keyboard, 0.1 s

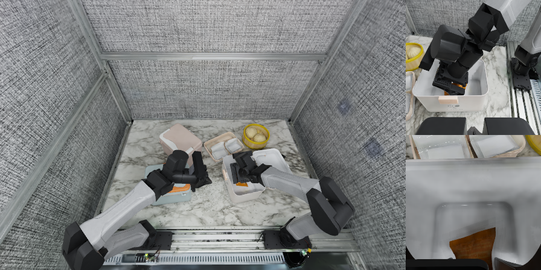R 196 855 398, -12 84 53, 98 2 20, 59. L 27 682 301, 89 43 16, 18 -2 -98, 0. Camera 900, 0 77 63, 100 0 0

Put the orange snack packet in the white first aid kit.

R> f1 x2
